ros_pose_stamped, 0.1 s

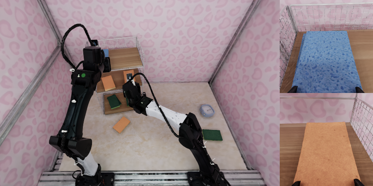R 484 115 271, 96 14 -24, 15 -99 4, 54. L 474 261 453, 92 12 -38, 12 -99 -2, 62. Camera -113 57 894, 64 0 -77, -1 -100 -1
right_pose: {position: {x: 0.4837, y: 0.1154, z: 0.2707}, orientation: {x: -0.785, y: -0.072, z: -0.614, w: 0.034}}
right_gripper: {position: 0.0544}
left_pose: {position: {x: 0.4741, y: 0.2612, z: 0.4528}, orientation: {x: -0.830, y: -0.046, z: -0.555, w: 0.040}}
left_gripper: {position: 0.0624}

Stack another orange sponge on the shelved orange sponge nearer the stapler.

right_pose: {position: {x: 0.4880, y: 0.1179, z: 0.2869}, orientation: {x: -0.773, y: -0.069, z: -0.629, w: 0.052}}
right_gripper: {position: 0.0139}
left_pose: {position: {x: 0.4852, y: 0.2699, z: 0.4563}, orientation: {x: -0.814, y: -0.070, z: -0.574, w: 0.049}}
left_gripper: {position: 0.0212}
